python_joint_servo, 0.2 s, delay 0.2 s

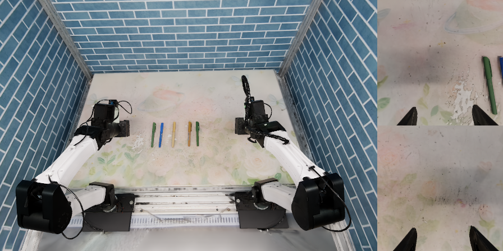R joints 13 62 41 -30 8 10, 295 -265 140, 62 0 -78, 0 -100 0, 58. L joints -9 62 41 -30 -5 -7, 297 274 138, 62 -1 -78, -2 -100 0, 60. Camera -182 -33 898, 53 1 -85, -1 -100 -2
right.servo_j([0.219, 1.083, 0.713, -0.529, 0.135, 0.172])
right.gripper.move(0.058)
left.servo_j([-0.155, 1.091, 0.712, -0.526, -0.090, -0.120])
left.gripper.move(0.060)

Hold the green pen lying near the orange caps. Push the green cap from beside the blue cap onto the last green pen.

finish()
